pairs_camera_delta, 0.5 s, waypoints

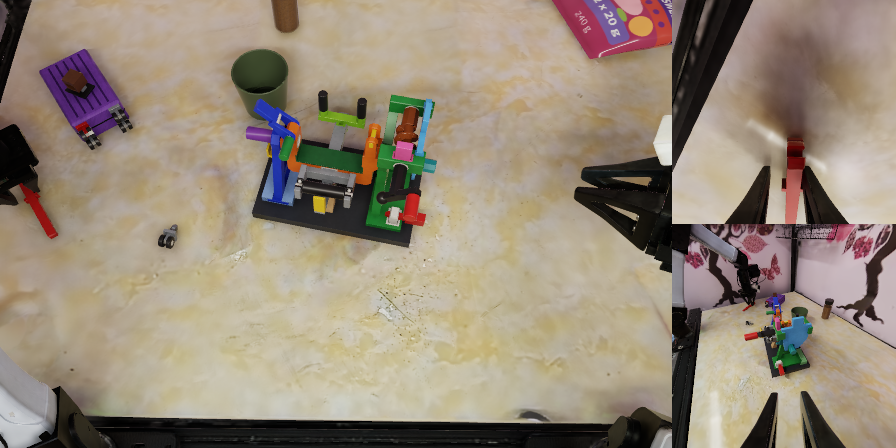R 250 -35 536, -84 -29 46, 47 -81 36, 22. L -446 -47 783, -4 39 92, 81 -52 26, 29. Camera 712, -1 -41 -91

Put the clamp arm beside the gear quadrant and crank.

R: position x=+0 y=+0 z=+0 rotation rx=-0.1 ry=+0.3 rz=-0.3 grip=-1 | L: position x=+2 y=-6 z=+1 rotation rx=+0.7 ry=+0.3 rz=+0.3 grip=+1
